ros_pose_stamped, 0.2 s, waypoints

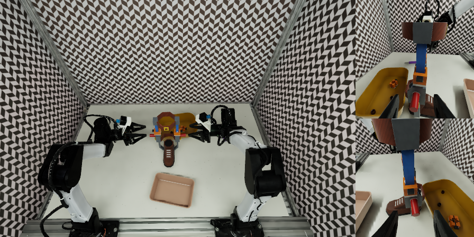R 379 -120 197, 17 96 -24, 98 -17 3, 45. L 376 110 200, 15 -99 -1, -99 -15 -2, 45. Camera -114 -56 892, 63 0 -77, -1 -100 -1
right_pose: {position: {x: 0.3788, y: -0.1196, z: 0.1965}, orientation: {x: -0.596, y: -0.514, z: -0.480, w: 0.387}}
right_gripper: {position: 0.0446}
left_pose: {position: {x: 0.3762, y: 0.1097, z: 0.2000}, orientation: {x: 0.535, y: -0.467, z: 0.537, w: 0.454}}
left_gripper: {position: 0.0448}

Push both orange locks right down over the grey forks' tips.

right_pose: {position: {x: 0.3783, y: -0.1177, z: 0.1948}, orientation: {x: -0.595, y: -0.515, z: -0.476, w: 0.392}}
right_gripper: {position: 0.0451}
left_pose: {position: {x: 0.3765, y: 0.1074, z: 0.1994}, orientation: {x: 0.536, y: -0.467, z: 0.537, w: 0.455}}
left_gripper: {position: 0.0454}
